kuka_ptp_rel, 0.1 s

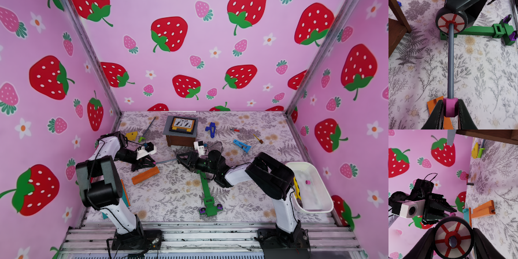R joints 47 119 53 60 -24 79, 317 131 134, 34 94 -7, 10 -11 -99, 49. L joints 16 100 71 -71 46 100, 297 264 123, 5 -73 -68, -99 -15 8, 17. Camera -122 61 885, 64 0 -77, -1 -100 -1

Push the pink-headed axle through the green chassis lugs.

R: PTP_REL {A1 0.64, A2 0.62, A3 0.91, A4 -0.33, A5 0.63, A6 0.12}
R: GRIP(47.2)
L: PTP_REL {A1 0.00, A2 0.00, A3 0.00, A4 0.00, A5 0.11, A6 0.00}
L: GRIP(0.0)
